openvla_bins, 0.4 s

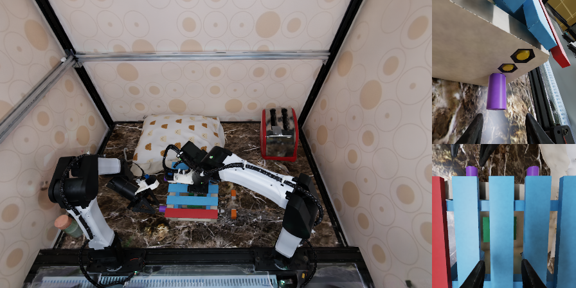R -84 155 755, -33 44 84, 3 -88 47, 42. L -252 257 820, 80 58 16, -5 32 -94, 46. Camera 866, 0 -64 -76

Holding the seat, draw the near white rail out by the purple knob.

127 133 137 128 128 128 112 142 135 132 127 127 128 121
